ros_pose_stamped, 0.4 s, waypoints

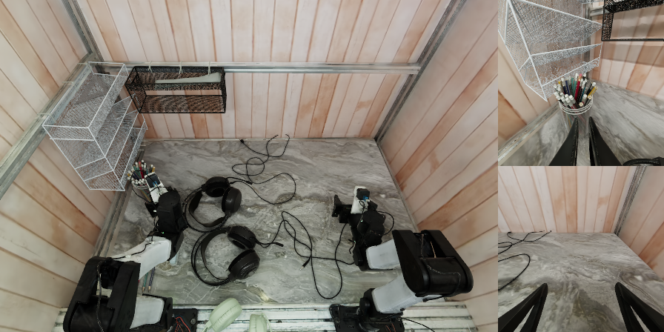R 364 -318 98, 97 -7 -21, -6 -100 3, 94. L 369 359 174, 82 56 -15, 56 -83 -1, 14. Camera -108 55 889, 62 -1 -79, -1 -100 0
right_pose: {position: {x: 0.3642, y: -0.3183, z: 0.0978}, orientation: {x: 0.779, y: -0.014, z: 0.626, w: 0.033}}
right_gripper: {position: 0.0936}
left_pose: {position: {x: 0.3689, y: 0.3589, z: 0.1735}, orientation: {x: -0.726, y: -0.220, z: -0.622, w: 0.194}}
left_gripper: {position: 0.0139}

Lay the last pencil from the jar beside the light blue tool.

right_pose: {position: {x: 0.3643, y: -0.3182, z: 0.0980}, orientation: {x: 0.779, y: -0.014, z: 0.626, w: 0.033}}
left_pose: {position: {x: 0.4024, y: 0.3660, z: 0.1718}, orientation: {x: -0.720, y: -0.126, z: -0.642, w: 0.231}}
left_gripper: {position: 0.0146}
